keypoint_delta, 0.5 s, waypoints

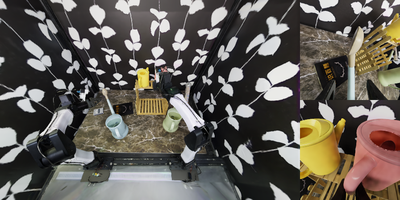R 52 443 552, -25 38 89, 96 0 27, 16. L -408 555 451, 60 35 72, 72 -62 -31, 50. Camera 799, 1 77 64, 100 -1 0

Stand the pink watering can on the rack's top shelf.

R500519497515498504483498496 L500500500
